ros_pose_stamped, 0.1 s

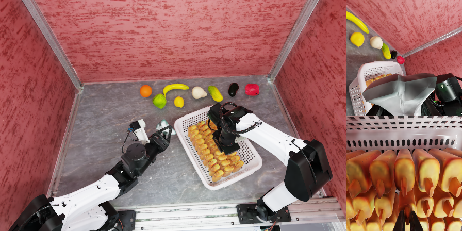R 238 -167 102, -1 -1 -100, -93 -37 1, 5. L 276 63 223, 82 -57 -9, -21 -44 88, 41. Camera -107 44 890, 56 -1 -83, -5 -100 -2
right_pose: {position: {x: 0.2383, y: -0.1666, z: 0.1018}, orientation: {x: 0.829, y: -0.559, z: -0.001, w: 0.005}}
right_gripper: {position: 0.0053}
left_pose: {position: {x: 0.2760, y: 0.0631, z: 0.2232}, orientation: {x: 0.717, y: 0.172, z: 0.451, w: 0.503}}
left_gripper: {position: 0.0408}

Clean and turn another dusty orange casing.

right_pose: {position: {x: 0.2356, y: -0.1681, z: 0.1489}, orientation: {x: 0.829, y: -0.559, z: 0.005, w: -0.007}}
right_gripper: {position: 0.0000}
left_gripper: {position: 0.0300}
